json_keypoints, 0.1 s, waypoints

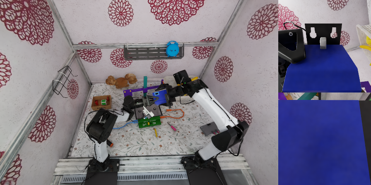R 321 -63 301, 21 71 -68, -87 -19 -46, 90. L 333 -49 264, 13 -98 17, 48 -9 -87, 72. Camera -121 67 881, 64 -1 -77, -3 -100 -2
{"right": {"points": [295.3, -148.0, 381.9, 368.4, -53.1, 326.3, 272.7, -73.5, 275.2]}, "left": {"points": [318.4, 68.5, 242.9, 355.4, -53.0, 223.5, 311.5, -44.4, 303.8]}}

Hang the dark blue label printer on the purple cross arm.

{"right": {"points": [291.4, -161.1, 393.3, 364.5, -67.7, 334.5, 266.4, -88.8, 285.2]}, "left": {"points": [317.5, 68.5, 242.5, 344.4, -51.1, 241.3, 320.6, -46.4, 285.4]}}
